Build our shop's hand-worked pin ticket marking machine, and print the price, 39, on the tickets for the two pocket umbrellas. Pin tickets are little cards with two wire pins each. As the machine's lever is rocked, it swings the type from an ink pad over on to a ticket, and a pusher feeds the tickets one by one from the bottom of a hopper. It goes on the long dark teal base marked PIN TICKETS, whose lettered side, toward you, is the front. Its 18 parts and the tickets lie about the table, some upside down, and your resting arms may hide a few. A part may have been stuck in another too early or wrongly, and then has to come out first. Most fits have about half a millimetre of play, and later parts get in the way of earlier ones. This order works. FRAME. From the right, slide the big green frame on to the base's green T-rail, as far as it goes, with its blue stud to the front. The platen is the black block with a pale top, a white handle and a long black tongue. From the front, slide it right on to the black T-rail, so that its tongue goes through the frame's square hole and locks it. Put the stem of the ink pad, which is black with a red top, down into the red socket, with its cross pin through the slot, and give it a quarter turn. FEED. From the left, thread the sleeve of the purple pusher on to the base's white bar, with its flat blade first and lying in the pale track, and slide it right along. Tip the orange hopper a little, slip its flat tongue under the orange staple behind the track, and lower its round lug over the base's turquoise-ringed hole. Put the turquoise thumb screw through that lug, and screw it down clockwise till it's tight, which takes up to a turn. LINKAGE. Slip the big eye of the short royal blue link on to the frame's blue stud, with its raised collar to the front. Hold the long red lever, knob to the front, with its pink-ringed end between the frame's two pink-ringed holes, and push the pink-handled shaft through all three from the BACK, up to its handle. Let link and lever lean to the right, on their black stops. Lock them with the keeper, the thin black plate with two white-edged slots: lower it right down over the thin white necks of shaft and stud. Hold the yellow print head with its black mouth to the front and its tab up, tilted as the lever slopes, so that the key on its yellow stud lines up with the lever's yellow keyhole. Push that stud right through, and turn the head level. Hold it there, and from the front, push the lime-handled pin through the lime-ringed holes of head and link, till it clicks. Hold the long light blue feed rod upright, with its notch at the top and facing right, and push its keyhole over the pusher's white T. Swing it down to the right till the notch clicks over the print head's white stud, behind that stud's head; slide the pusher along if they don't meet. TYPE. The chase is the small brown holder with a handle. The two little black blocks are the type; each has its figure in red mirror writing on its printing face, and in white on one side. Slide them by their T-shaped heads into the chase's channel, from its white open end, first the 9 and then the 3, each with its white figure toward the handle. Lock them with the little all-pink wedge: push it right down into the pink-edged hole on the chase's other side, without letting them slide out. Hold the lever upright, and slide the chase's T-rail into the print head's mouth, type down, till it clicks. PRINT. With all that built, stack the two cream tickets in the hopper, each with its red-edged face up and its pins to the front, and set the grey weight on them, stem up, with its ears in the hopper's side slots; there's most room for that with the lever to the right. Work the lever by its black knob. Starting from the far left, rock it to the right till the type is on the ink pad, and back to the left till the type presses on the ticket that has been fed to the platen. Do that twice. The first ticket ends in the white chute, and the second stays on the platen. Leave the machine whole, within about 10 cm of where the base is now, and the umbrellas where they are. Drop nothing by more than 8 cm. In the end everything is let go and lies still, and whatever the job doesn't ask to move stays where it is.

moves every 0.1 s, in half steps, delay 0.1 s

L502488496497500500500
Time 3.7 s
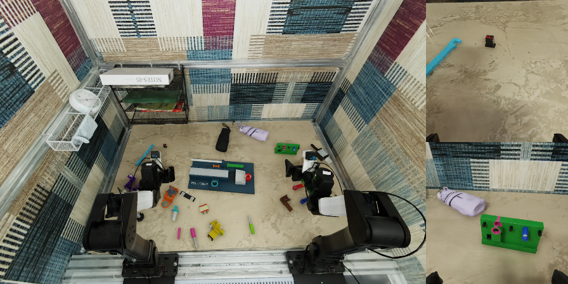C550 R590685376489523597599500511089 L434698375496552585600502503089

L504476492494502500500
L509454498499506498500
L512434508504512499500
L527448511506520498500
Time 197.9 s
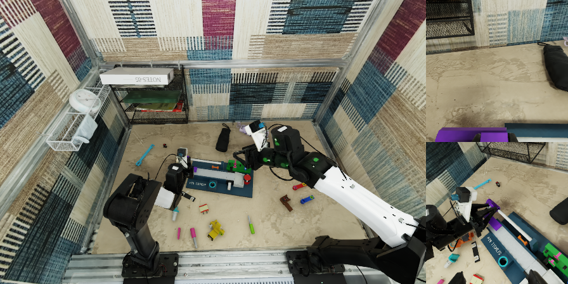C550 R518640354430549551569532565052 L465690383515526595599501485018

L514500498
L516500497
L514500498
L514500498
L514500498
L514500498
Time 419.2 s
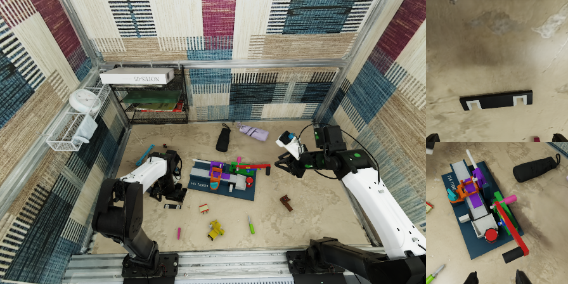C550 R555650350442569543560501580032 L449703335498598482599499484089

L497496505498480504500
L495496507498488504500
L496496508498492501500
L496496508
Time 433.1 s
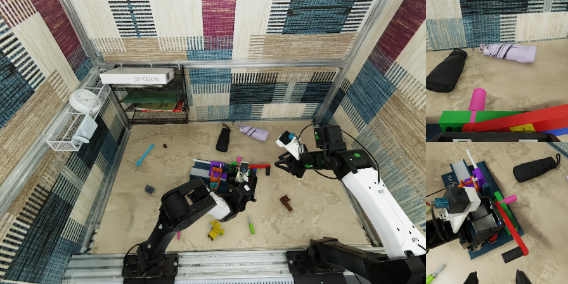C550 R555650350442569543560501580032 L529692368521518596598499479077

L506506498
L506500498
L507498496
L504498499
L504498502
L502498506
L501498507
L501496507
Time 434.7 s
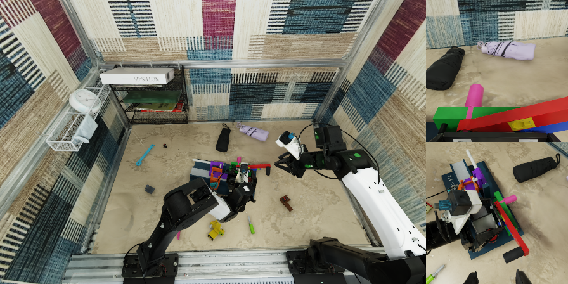C550 R555650350442569543560501580032 L530694368522518596598499478077

L500506503
L500498503
L500496503
L501496504
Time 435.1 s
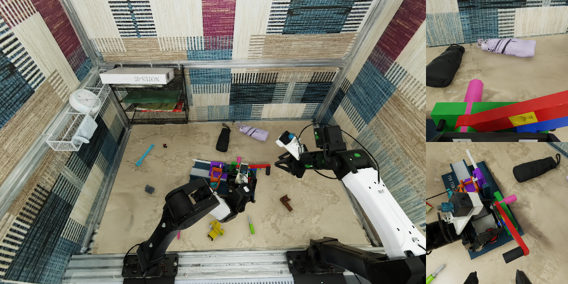C550 R555650350442569543560501580032 L530695368522519596598499478077

L501496504
L501496504
L500496503
L500494503
L500494503
L500494503
L500494503
L500494503
L500500500
L500506497501498502500
L502512496500500503500
L500516494
L499520493497500505500
L499520493497502505500
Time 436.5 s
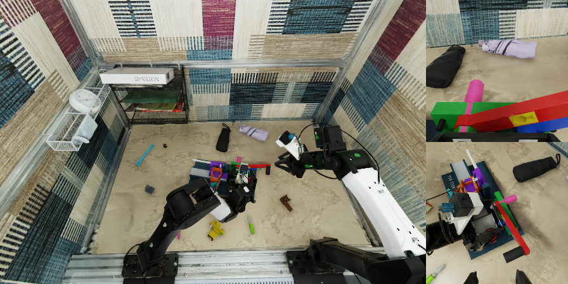C550 R555650350442569543560501580032 L530696368521518596598499479077

L499518493497502505500
L499518493497502505500
L499518493497502505500
L499518493495502507500
L499518493495502507500
L498516494497502505500
L498516494497502505500
L498516494497500505500
L498516494497502505500
L499516496497502505500
L497516497497502505500
L499514496497500505500
L497514497497500505500
L497514497497500505500
L496514498497500505500
L497514497497500505500
L497514497497500505500
L496514498
L496512498
L496512498
L497512497
L497512497
L497512497
L496510498
L496510498
L497512500
L499510498
L497510497
L502502499498500501500
L503492500502500499500
L503492500502500499514
L501494502502500499513
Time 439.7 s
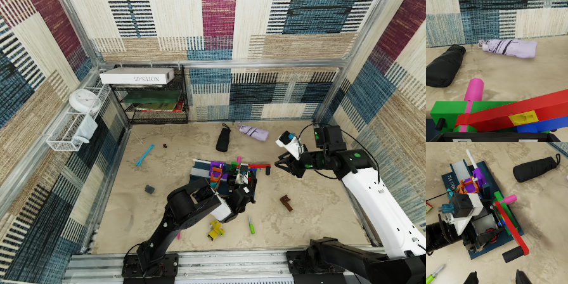C550 R555650350442569543560501580032 L529697368521519596598501479080

L503486503502500496509
L504482502502500493500
L504482502502500493500
L505480503504500492500
L504480502505500493500
L504482502503500495500
L504482502503500495500
L503482503503500495500
L503484503503500495500
L503484503503500495500
L504484502503500495500
L504484502503500495500
L504484502503500495500
L503484503503500495500
L503484503503500495500
L503484503503500495500
L504484502503500495500
L504486502503500495500
L503486503503500495500
L503486503
L503486503
L503486503
L501486502
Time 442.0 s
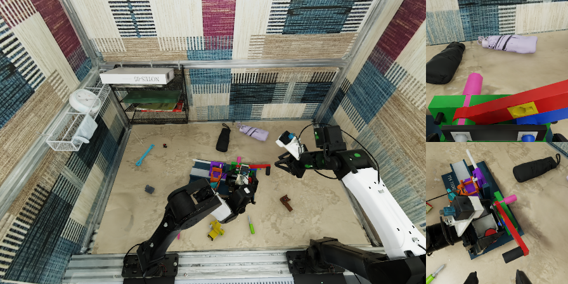C550 R555650350442569543560501580032 L530697367521519596598501478088

L501488502
L501490502
L501492502
L501494502
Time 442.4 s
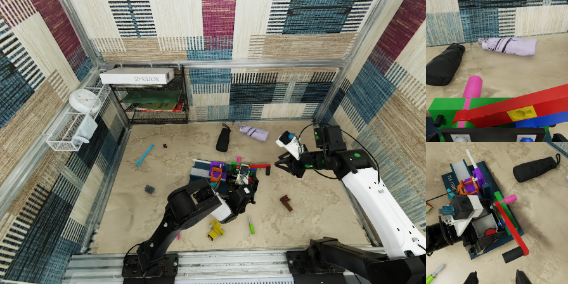C550 R555650350442569543560501580032 L530697368521518596598500478088

L500494500
hold
hold
hold
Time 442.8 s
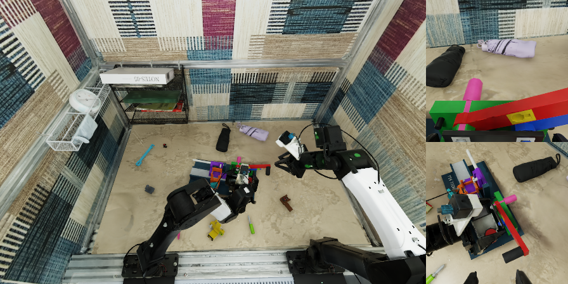C550 R555650350442569543560501580032 L530696368521518596598500478088

hold
hold
R508490491497496500500 L496492485497500503500
R517478480493494498500 L491482474
R531452481494496500500 L491476458494502505500
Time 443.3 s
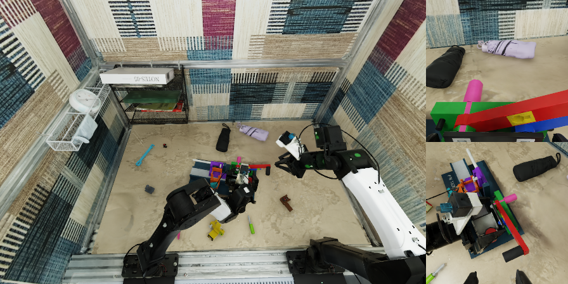C550 R556650349442570542560501580032 L529694367521518596598500478088

R535430483 L493476448491504508500
R523450483497494503500 L496496459492504509500
R516460479497494503500 L496516461484506516500
R515470477495494504500 L497534463480510522500
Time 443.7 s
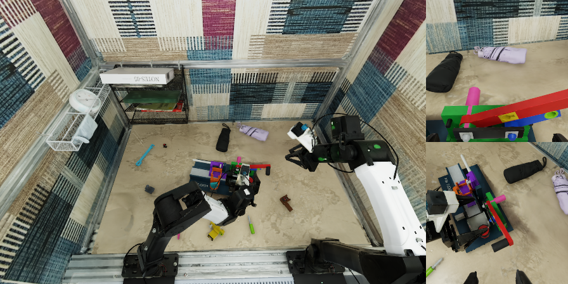C550 R562640349443569545562500579032 L530687361525519595597499474088

R513468484 L499540446471518527500
R511468488500496503500 L504534431468526527500
R500484487 L498536418461530528495
R497494490 L489542413458530531495
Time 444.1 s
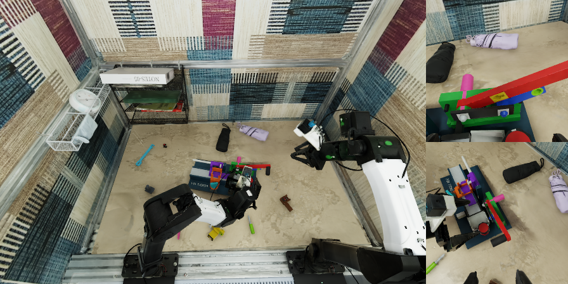C550 R565635348443569545562500579032 L531687354533531589593504464087

R495496491 L475550406455530533492
R495496494 L464556399452528536492
R495494494 L452560397451526539492
R495494497 L443560396453524537492
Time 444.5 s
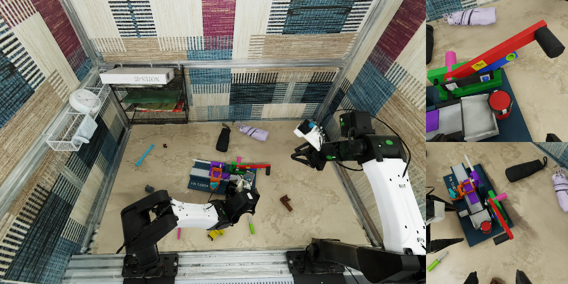C550 R565635348443570543561501579032 L529686341541550576586505450076

R495494497 L447558416460518534492
R496496498 L440556417462514532492
L436552418462512532492
L434546419465512530492
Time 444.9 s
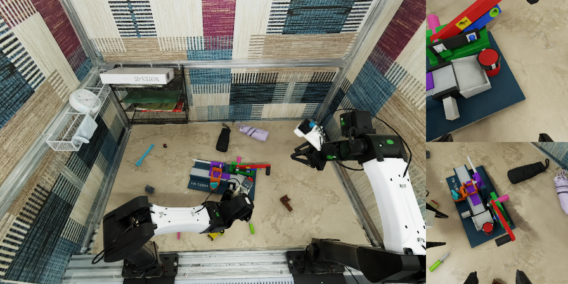C550 R564635347441569543560501580032 L523690330542566563581505441064

L427540420465510530492
L422540420465510533492
L417540418465508533492
L413538416465508533492
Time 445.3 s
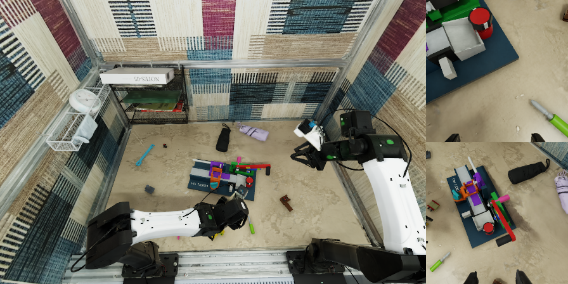C550 R564635347441569543560501580032 L515690320540577550576503435052

L406536417465508533493
L407534421466506534500
L411530429469504531500
L420528437473504530500
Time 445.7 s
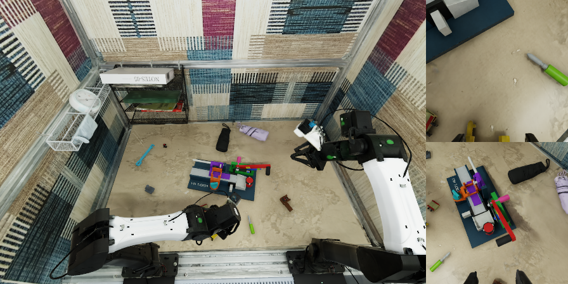C550 R564635347441569543560501580032 L506691311535586538573500432046

L425528445476502528500
L434526453479502525500
L441524461482500523500
L449522467487500522500
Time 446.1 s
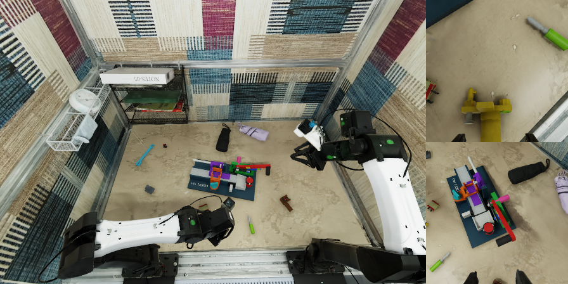C550 R564635347441569543560501580032 L499691305531590530572499430046

L454520471488500520500
L457520474490500519500
L458518475489498517500
L461518478490498516500
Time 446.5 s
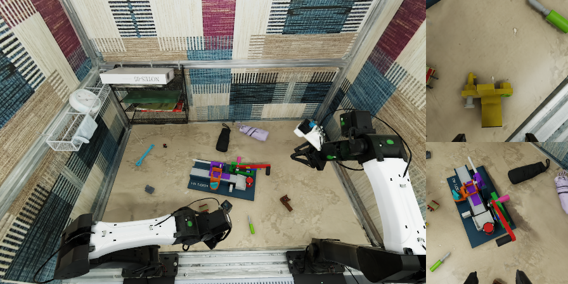C550 R564635347441569543560501580032 L496691302529592527571498430046

L461516478490500516500
L465518483493500516500
L469518485493500516500
L474520488494498515500
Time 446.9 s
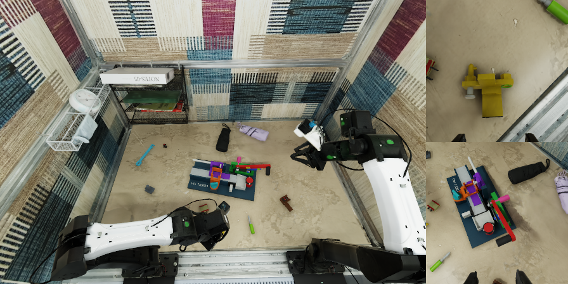C550 R564635347441569543560501580032 L494691301528593525571497430046

L475520489494498515500
L475518489496498514500
L475518489496500514500
L479516491496500514500
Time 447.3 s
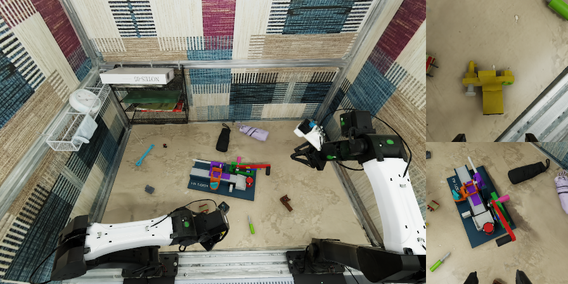C550 R564635347441569543560501580032 L493692300526594524571498430046

L485512494498498510500
L493508498500498506500
hold
hold
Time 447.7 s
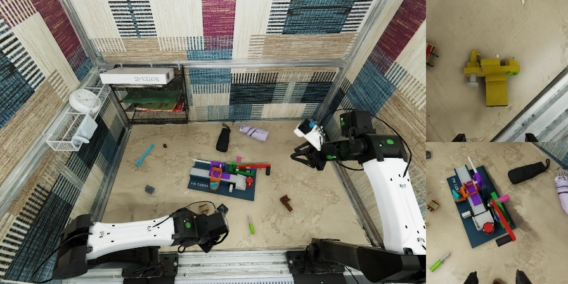C550 R564635347441569543560501580032 L491693299522595522572500430046

hold
L512518508503498497500
L522534513503496495500
L524548516504494492500
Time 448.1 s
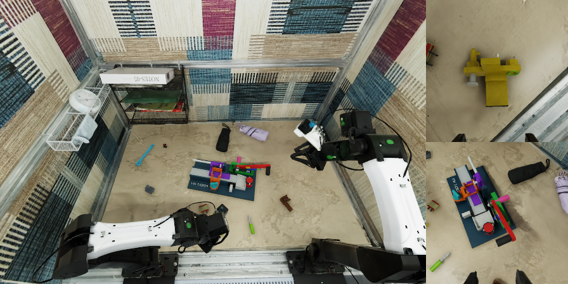C550 R564635347441569543560501580032 L491696299520595522572501430046

L527546519505492490500
L530538520505494488500
L531532521505496488500
L528518521505496488500
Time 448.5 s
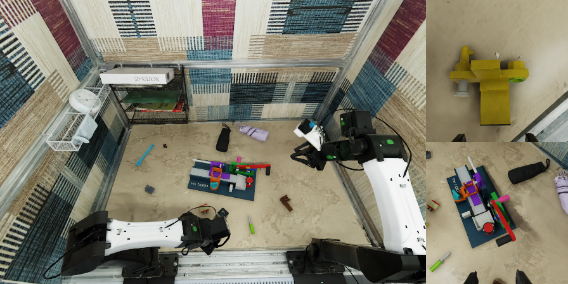C550 R564635347441569543560501580032 L492705299519596522573501431046

L524514519507496489500
L521512516505498490500
L516514516505498493500
L513514515503498495500
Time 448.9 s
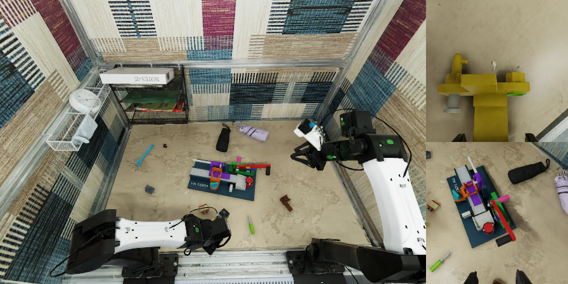C550 R564635347441569543560501580032 L493708300521595522573500432046

L513508515505498493500
L510508515505498496500
L509508514
L506512513
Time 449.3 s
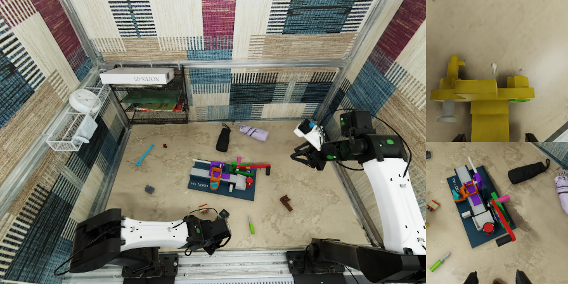C550 R564635347441569543560501580032 L494711300521595523573500432046

L506508513
L507502515
L510496515
L510496515
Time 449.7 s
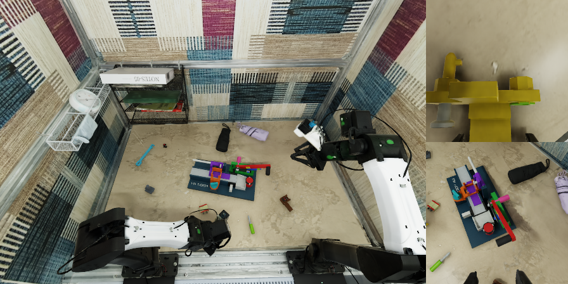C550 R564635347441569543560501580032 L494712300521595523573500432046

L509496514503498497495
L508496512503498497495
L506496510503500497490
L509494508503500497490
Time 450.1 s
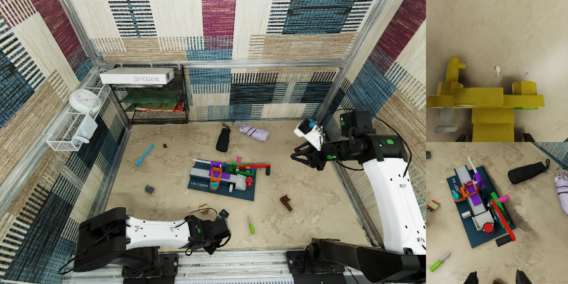C550 R564635347441569543560501580032 L494712301520595523574500433038

L507494505503500497490
L505496503502502499495
L504496502
L504496502
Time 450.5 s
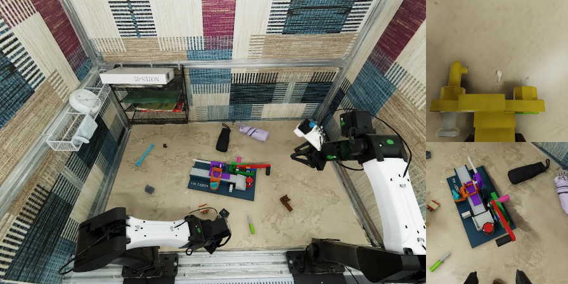C550 R564635347441569543560501580032 L494712302521595524574501433029

L504496502
L504496502
L504496499499500498495
L502498499499500498495
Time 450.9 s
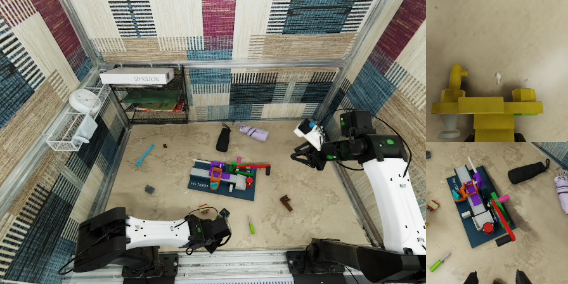C550 R564635347441569543560501580032 L495712302522595525574501432027

hold
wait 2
L500500497500500500495
L500500497500500500505
hold
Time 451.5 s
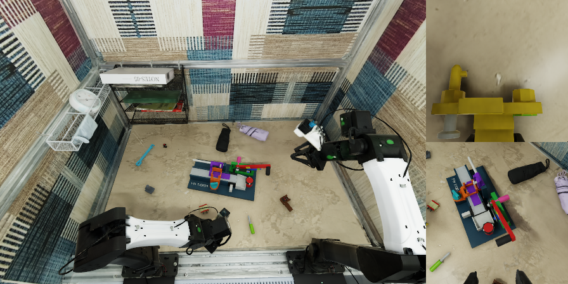C550 R564635347441569543560501580032 L495711302521595525574501433027

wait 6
L500482500
L500464500
L519452513502494493500
L533450524505488488500
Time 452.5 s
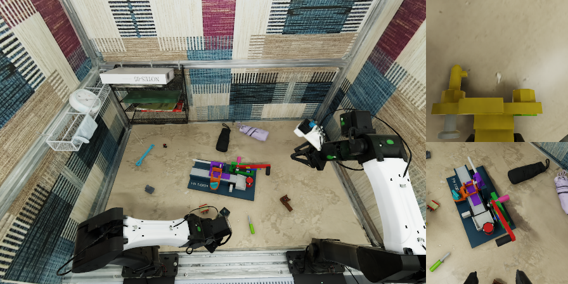C550 R564635347441569543560501580032 L496707303523594525574500433027

L548460538506482485500
L554468549507478484500
L546480548508478488500
L551482554510476484500
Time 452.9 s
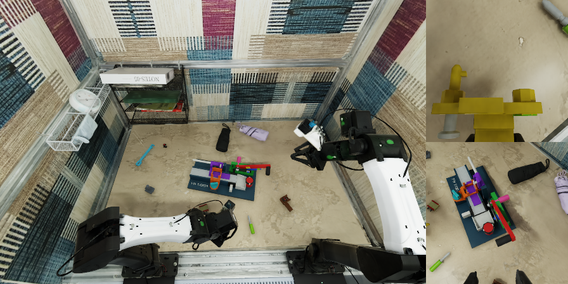C550 R564635347441569543560501580032 L504701308528592529579495438027

L559478560510476481500
L569472570512472477500
L576468577514472473500
L574466579514472473500
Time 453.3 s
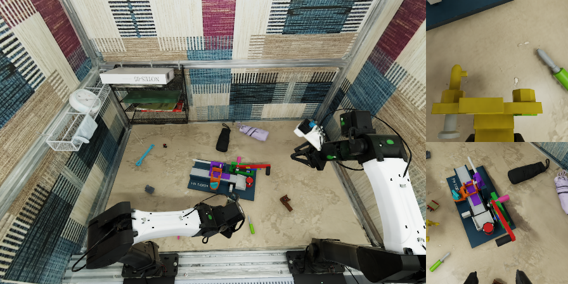C550 R564635347441569543560501580032 L512699315533588535584490447027

L570468580514470473500
L568468584514470473500
L567468585514470473500
L564468585514470473500
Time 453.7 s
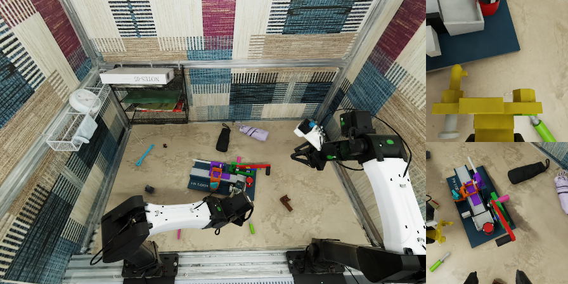C550 R564635347441569543560501580032 L522695325537582543589482457027

L562468586515470471500
L559470589515470471500
L553472584514472473500
L551472588514472473500
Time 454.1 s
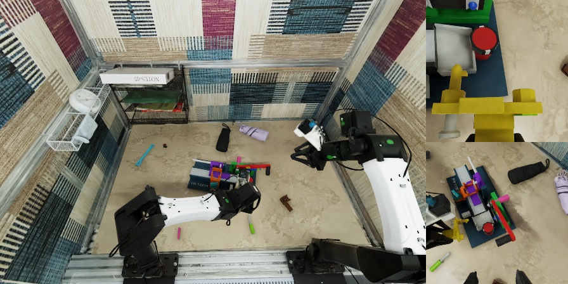C550 R564635347441569543560501580032 L531691336540576552591473468027

L548472585514474473500
L538476570510478478500
L532482562512482480500
L529486556510484481500
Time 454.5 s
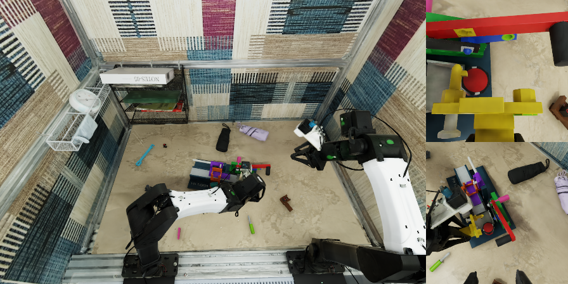C550 R564635347441569543560501580032 L536688345542570558591465476027

L524490550510486484500
L518502543508490488500
L513508534506492492500
L510514531506494495500
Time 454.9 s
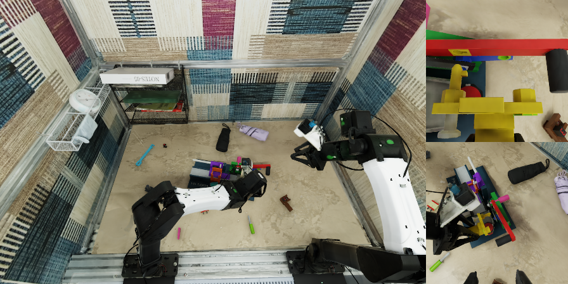C550 R564635347441569543560501580032 L539689349543567561590462478027

L508516528505494496500
L506510526506494495500
L505508525506494495500
L505512522505494496500
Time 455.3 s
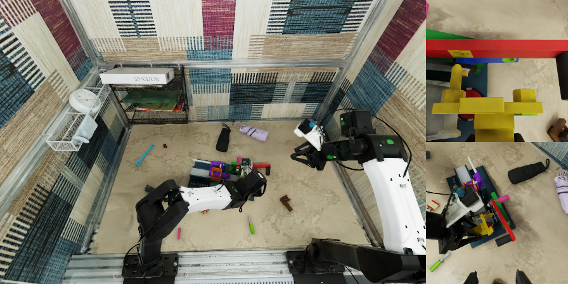C550 R564635347441569543560501580032 L539691351543566561590461479027

L502518521503496497500
L501518520504496499500
L501512520503496497500
L501508517503496497500
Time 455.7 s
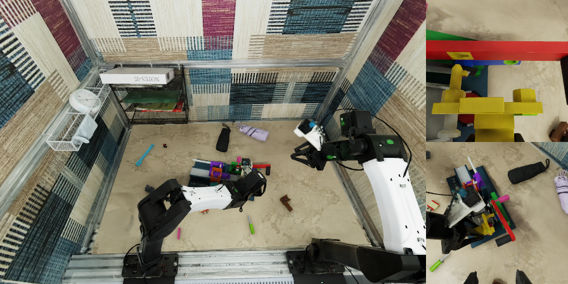C550 R564635347441569543560501580032 L539692351543566561590461480027

L502508514
L502508514
L502508514
L500506513
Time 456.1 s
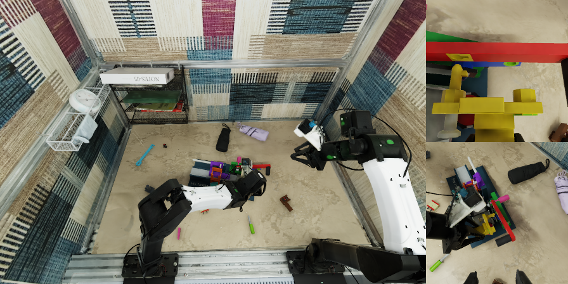C550 R564635347441569543560501580032 L539693352542566562590461480027

L499502508
L500496506
L500496503
hold
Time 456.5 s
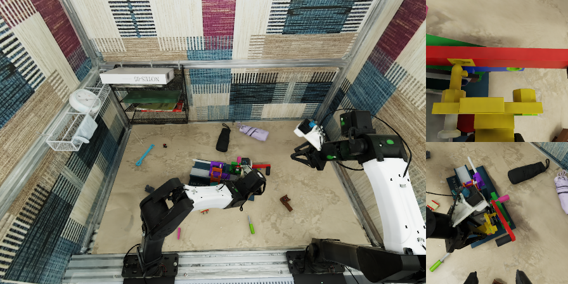C550 R564635347441569543560501580032 L540693353542565563590461480027

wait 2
L500502500
L501502502
L503502503
L503504503501502502500
L505502506
L505500509
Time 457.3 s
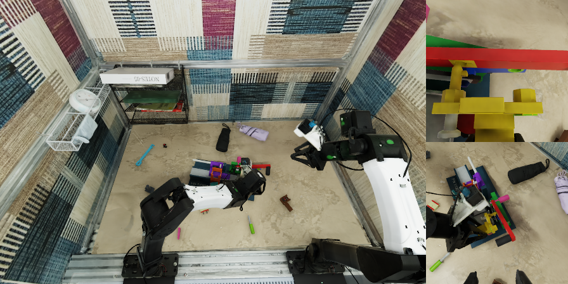C550 R564635347441569543560501580032 L539694354542565563590461481027

L506498510
L509496514
L512494514
L510494515
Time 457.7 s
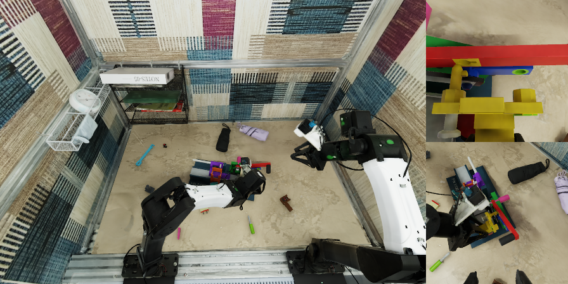C550 R564635347441569543560501580032 L539694355541566563590461482027

L510494512
L510494512
L510494512
L510494512
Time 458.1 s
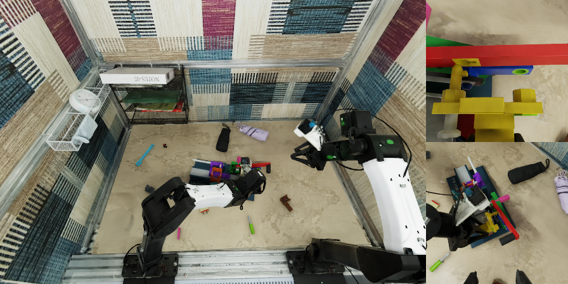C550 R564635347441569543560501580032 L539694355541566563590462482027

L510494512
L510494512
L510492512
L510492512
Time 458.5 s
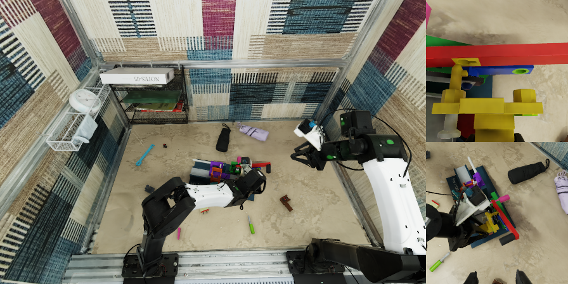C550 R564635347441569543560501580032 L539695355540566563591462481027

L510492512
L510492512
L510492512
L510492512
L510492512
L508492506
L508492501503502497500
L506494495
L506494492
L505494493
L505494493
L505494493
L505494493
L505494493
L505494493
L503494495
L503494497
L502494499
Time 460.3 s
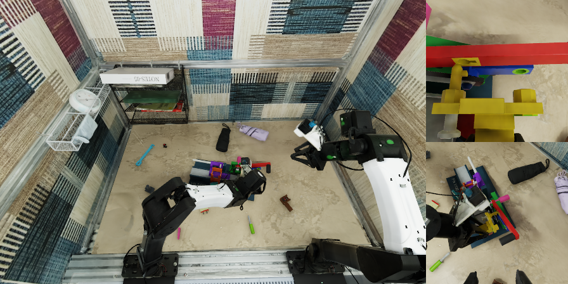C550 R564635347441569543560501580032 L539695355541566564591462481027

L502494499
L502494499
L502494499
L502494499
L502494499
L502494499
L502494499
L502494499
L503492497
L506492495499502498500
L506492495
L505494496
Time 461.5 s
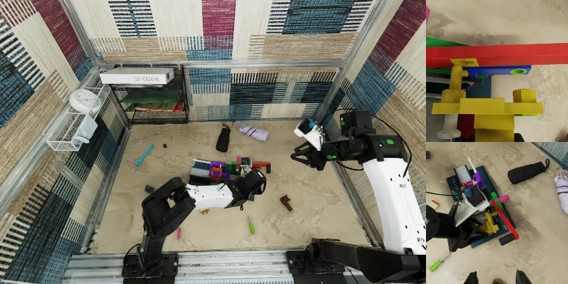C550 R564635347441569543560501580032 L540694354541565564590462481027

L503494497
L503496497
L503496497
L503496497
